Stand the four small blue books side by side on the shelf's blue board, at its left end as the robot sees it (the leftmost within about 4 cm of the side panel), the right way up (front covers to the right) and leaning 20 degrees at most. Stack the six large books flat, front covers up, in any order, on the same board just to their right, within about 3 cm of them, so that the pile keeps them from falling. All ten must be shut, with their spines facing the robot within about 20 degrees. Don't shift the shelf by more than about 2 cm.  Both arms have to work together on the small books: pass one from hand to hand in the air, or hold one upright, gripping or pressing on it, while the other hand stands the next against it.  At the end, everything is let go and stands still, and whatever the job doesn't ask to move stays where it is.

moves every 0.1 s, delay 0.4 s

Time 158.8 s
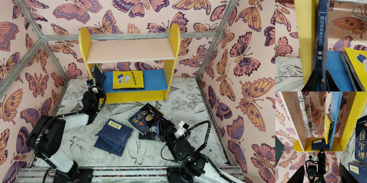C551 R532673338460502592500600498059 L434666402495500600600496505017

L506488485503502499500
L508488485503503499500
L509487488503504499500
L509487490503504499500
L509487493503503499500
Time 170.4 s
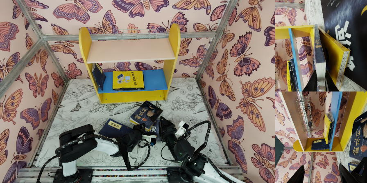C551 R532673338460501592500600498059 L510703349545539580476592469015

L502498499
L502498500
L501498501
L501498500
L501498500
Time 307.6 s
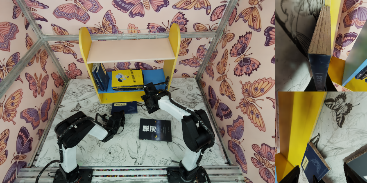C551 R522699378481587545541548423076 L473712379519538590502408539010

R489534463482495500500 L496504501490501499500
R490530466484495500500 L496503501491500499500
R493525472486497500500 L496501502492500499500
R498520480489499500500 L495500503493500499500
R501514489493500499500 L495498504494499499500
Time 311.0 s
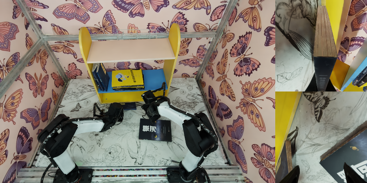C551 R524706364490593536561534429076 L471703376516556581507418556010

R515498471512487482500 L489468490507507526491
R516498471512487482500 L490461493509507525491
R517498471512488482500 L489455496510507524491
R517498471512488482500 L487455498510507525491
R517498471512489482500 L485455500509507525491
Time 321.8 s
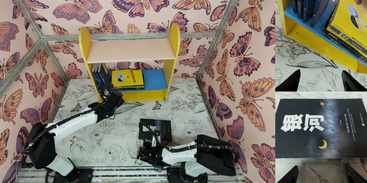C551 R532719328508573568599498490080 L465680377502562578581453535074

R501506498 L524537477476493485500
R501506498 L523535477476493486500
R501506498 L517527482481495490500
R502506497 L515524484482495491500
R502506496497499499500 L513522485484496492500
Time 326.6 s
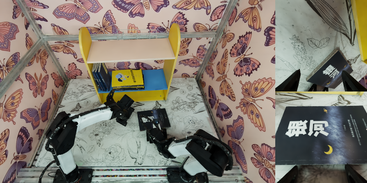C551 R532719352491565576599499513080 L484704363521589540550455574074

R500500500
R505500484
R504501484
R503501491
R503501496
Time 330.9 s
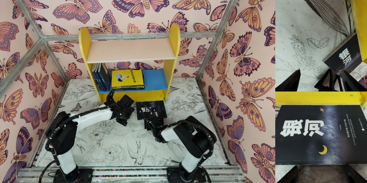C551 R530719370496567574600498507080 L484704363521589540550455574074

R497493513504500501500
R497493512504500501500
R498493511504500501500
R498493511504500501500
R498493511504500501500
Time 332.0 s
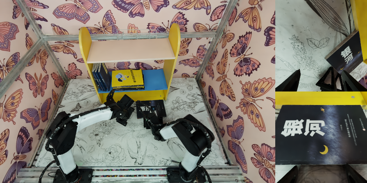C551 R529719371497567575600498506080 L484704363521589540550455574074

R498494508503500500500
R498493508503500500500
R498494508503500500500
R498494508503500500500
R498494508503500500500
R498487499503502506500 L513503505
R498481489502505512500 L527506510500498500500
R498480488502506513500 L528506510
R499481487502507516500 L532506508
R499489488501507517500 L533505508500500500500
R499496487499506515500 L531503509
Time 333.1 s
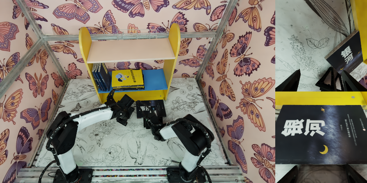C551 R529718371496566575600500504080 L486705366521589540549455574074

R497494489500506518468 L530506507
R496491491501507521468 L528509505499501501500
R496489492501508524483 L525514505
R495488494502509527500 L521519502499502501500
R495486496503510528500 L511517501
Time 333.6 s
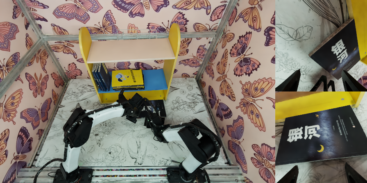C551 R531715368494564576598517494065 L500708370522588541549453574074

R495486497503510529500 L506511505
R496485498504511529500 L505505506
R497484499504511529500 L505503505
R497484499504511529500 L504505503
R497484500504511529500 L503507502
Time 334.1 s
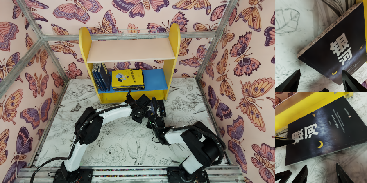C551 R531716365487563577590540482049 L507715372521589539550456574074

R497484500505511529500 L502510501
R497484500505511529500 L500513499
R498485500505511529500 L499511498
R498485500505511529500 L498510497
R498486500504510529500 L498509497
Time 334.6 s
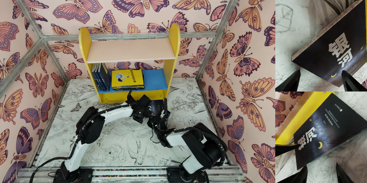C551 R531716364483558580571563470049 L508716374523588541549453573074

R499488499504510528500 L498509496
R499489499504510528500 L497509496
R500491498504510528500 L497508496
R499488499505511529500 L498506497
R499485501506511530500 L498506497
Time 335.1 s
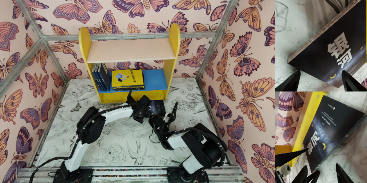C551 R530715363479550584544582463049 L509717374523588542549452573074

R499489500506509523500 L498506497
R500495498504506516500 L498506497
R500499496503503510500 L498506497
R499500495503501507500 L498506497
R498500495503500505500 L498505497
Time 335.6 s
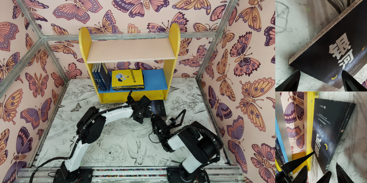C551 R529715363477542588513591460049 L509717374523588542549452573074

R498501495502500504500 L498506497
R498501495502500504500 L498506497
R498499495502500503500 L498506497
R498498494503499502500 L498506497
R498495495503499502500 L498505497
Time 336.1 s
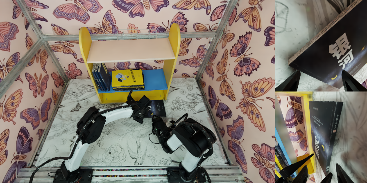C551 R529719363478541588506591459049 L509717374523588542550452573074

R498495495503499502500 L498506497
R498495495503499502500 L498506497
R498495495502499502500 L498505497
R499496496 L498506497
R499496499 L498506497
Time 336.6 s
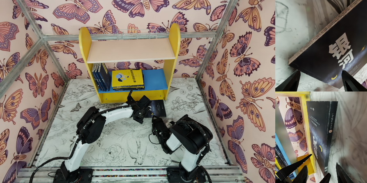C551 R529720363478541588504591459049 L509717374523588542550452573074

R499496500 L497506497
R499496500 L498505497
R499497500 L498506497
R500497500 L498506496
R500498500 L498506497
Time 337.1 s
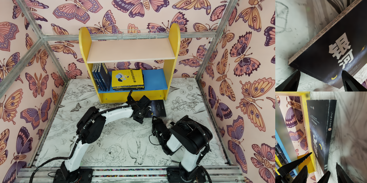C551 R529719362476540589504592460049 L509717374523588542550452573074

L497505497
L497505497
L498505497
L498506496
R499503504 L497503497
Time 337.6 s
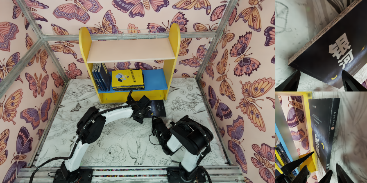C551 R528718362476538589503592461049 L509717374523588542550452573074

R497505508500499499500 L497500498
R497507512 L497500501
R497507516 L497500503
R496505518500498499500 L497501505
R497503519 L497502507
R497503516 L496502510
R497505514 L496502513
R497504512500499499500 L496502514
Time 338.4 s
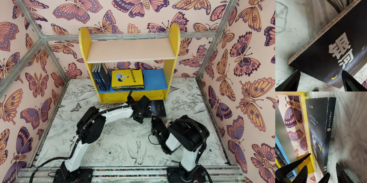C551 R528721364477540589504591460049 L509717374524588542550452572074

R497503513 L495502515
R498502510 L495501516499499502500
R499503508 L495500518
R499503506 L494497519501498502500
R499503506 L494495521502497501500
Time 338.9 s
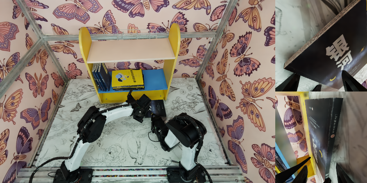C551 R528722368477540589503592460049 L509717376524589540551454572074

R499503506 L494492521503497501500
R499503506 L494489522504497500500
R499502505 L493486523505497500500
R499502502 L493483523505497500500
R499503500 L493480523506496500500
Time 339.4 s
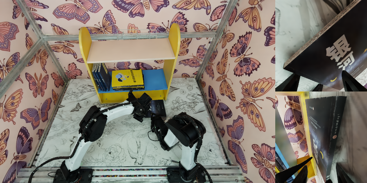C551 R528722369477540589503592460049 L509718376523591535553458574074

R498503499499498500500 L493476524506496500500
R499503502 L494473525507496499500
R499503504 L494470525508496498500
R499503506 L495471525508496498500
R500502508499501499500 L495471524509496498500
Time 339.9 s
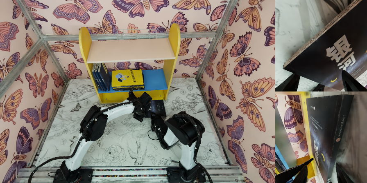C551 R527722370476539589504592461049 L509718376522592533553460574074

R501502511 L495471523509496498500
R501502510 L496472521509496498500
R500502510 L496472519508496498500
R500502509 L497472518508496498500
R500502508 L497472517508496498500
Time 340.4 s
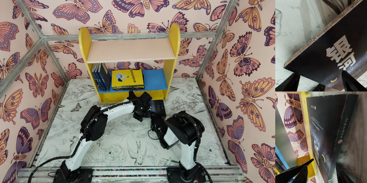C551 R527722371475539589505592461048 L509718376522592533554461575075

R500502508 L497472517508496497500
R500502508 L497472517508496497500
R500502508 L497472517508496498500
R500502508 L497473517508496498500
R500502508 L497473517508497498500
R500502508 L498473516508497497500
R500502507 L498474515507497497500
R500502506 L499476514506497497500
R501502505 L500479513506498497500
R501502504 L502484513505499497500
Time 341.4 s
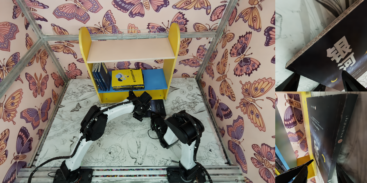C551 R527722372475539589505592461048 L508717377521592534553460575075

R501502504 L503487512505499497500
R501502504 L505501498
R501502504 L510522478492506502500
R501502504 L511531472489507503500
R501502504 L508530474490506503500
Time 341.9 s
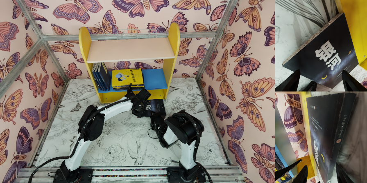C551 R527722372475539589505592461048 L505706387521586547546449573075

R501502504 L502529480491504504500
R501502504 L497526488492502504500
R501502504 L496518495495500503500
R501502504 L497510498497500502500
R501502504 L498502501
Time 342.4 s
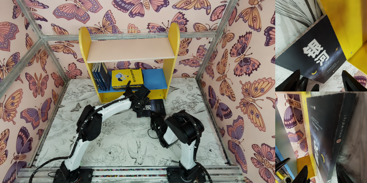C551 R527722372475539589505592461048 L508706383524586545548450572075

R501502504 L499498502
R501502504 L500498503
R501502504 L500498502
R501502504 L500498502
R501502504 L501498502
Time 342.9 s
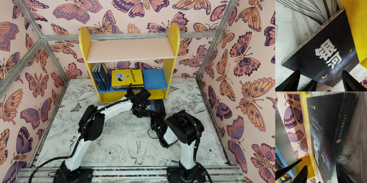C551 R527722372475539589505592461048 L507711381522589539551455574075

R501502504 L501498502
R501502504 L501498502
R501502504 L501498502
R501502504 L501498502
R501502505 L501497497501499499500
R500502507 L501497493
R500502508 L500497490
R500503509 L499496488
R501503509 L501492488502498498500
R500503509 L503485489503498497500
R500500500500500500500 L500500500500500500500
L500500500
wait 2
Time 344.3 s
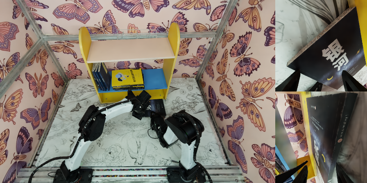C551 R527722372475539589505592461048 L507714378520590538551457574075

hold
R502499497 L500496497
R503498494500501500500 L500493496500499500500
R503498492 L500491495
R503497489 L500490494
R503496487 L501489492
R504495486 L502488490
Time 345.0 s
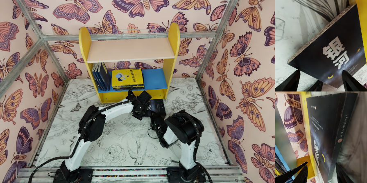C551 R527722372475539589505592461048 L507714378520590538552458574075

R502494486 L501487488
R501494489 L500487490
R502496491 L498486493
R503497492 L498483497502499498500
R503498492 L498483497503499498500
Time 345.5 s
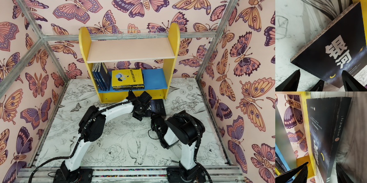C551 R528721371475539589505592461048 L508715376519591537553459574075

R502498492 L498483497503499498500
R502497492 L498483497503498498500
R502497494 L500482499503499497500
R502498497 L502487500502499498500
L501496500
L501503500
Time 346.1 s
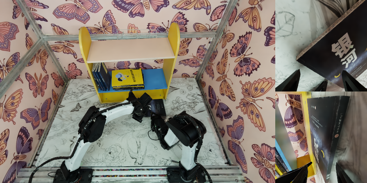C551 R527721369476539589505592461048 L507714374519591536553460574075

L500504500
L500504500
L500504500
L500504500
L500504500
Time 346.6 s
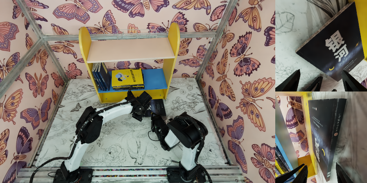C551 R528720368477539589504592461048 L507710374520590539551457574075

L500504501
L500504500
L500504500
L499504503502496499500
L499505507504491497500
L498505509505487496500
L498503510506486495500
L499504506506488495500
L499508501506491495500
L500504499504494496500
L502498501504497496500
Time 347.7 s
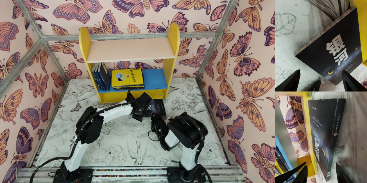C551 R528720368477539589504592461048 L507712376518588543543453577075

L503494505504498496500
L501498504503499497500
L500501503502499498500
L499504501
L498507500
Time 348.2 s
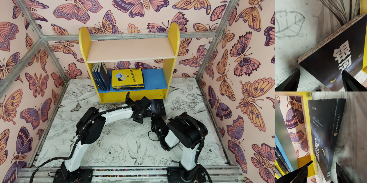C551 R528720368477539589504592461048 L506717375517586547537450578075

L497507499
L496508498
L495508497
L495508497
L495508497
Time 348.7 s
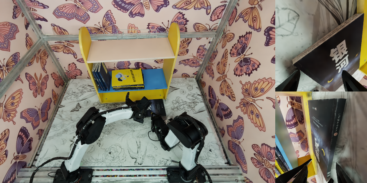C551 R528720368477539589504592461048 L507717376519585550535447577075

L495508496
L495508497
L495508497498500502500
L495508497498500503500
L496508497498500503500
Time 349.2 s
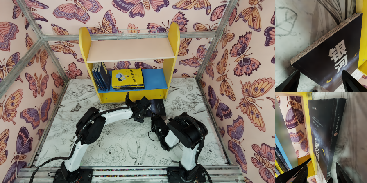C551 R528720368477539589504592461048 L507717377519584551535446577075

L495508497498500502500
L495508497498500502500
L496507497498500502500
L496508496497500503500
L496508496497500503500
L496508497497500503500
R499501502500498500500 L496505498497500503500
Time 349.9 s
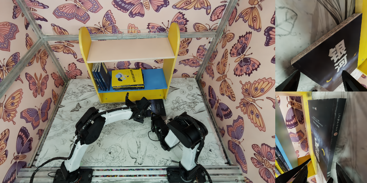C551 R528720368477539589504592461048 L507717377520584551534445576075

R497502504 L496501498497501503500
R498503506499498501500 L497501500498501502500
R499501509 L498501502498501502500
R500498512 L499502504498501502500
R501499514 L499503506498502502500
R502499512 L499503509
R502499509 L499504511
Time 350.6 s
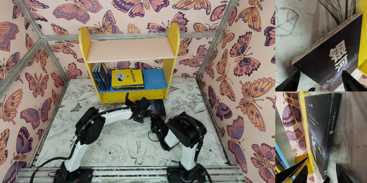C551 R527722368474541588506591459048 L507717376519584551535446577075

R502499507 L498503514
R502499506 L498503517
R503499506 L498502518
R503499506 L498501517
R502499505 L498499517
